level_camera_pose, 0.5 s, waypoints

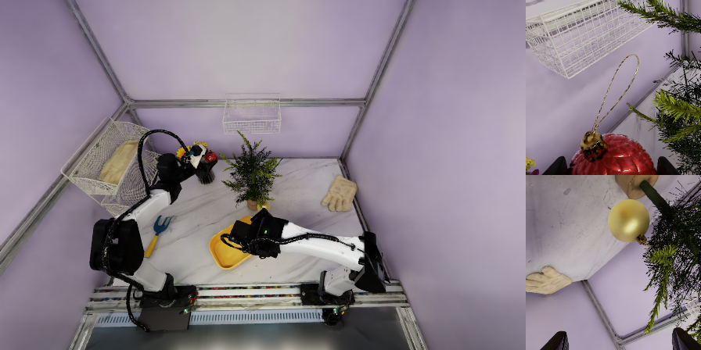R 29 653 340, 15 60 79, -71 -49 51, 67. L -225 599 596, 65 11 75, 70 29 -65, 56. Camera 899, 0 77 64, 100 0 0
R507663335515560579429451551067 L444650399565511575570529435056

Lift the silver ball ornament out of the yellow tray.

R497678336511576564445451568067 L446653397566514574569527433053
